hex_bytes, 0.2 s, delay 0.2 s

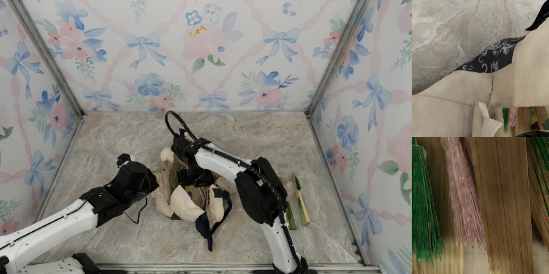R -42 831 435, -7 100 3, 98 6 21, 79. L -183 731 414, 23 65 72, 79 -56 25, 2. Camera 876, 0 77 63, 100 0 0

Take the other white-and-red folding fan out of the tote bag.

7FF80C8007DB7FE803370800800800800800800FFF
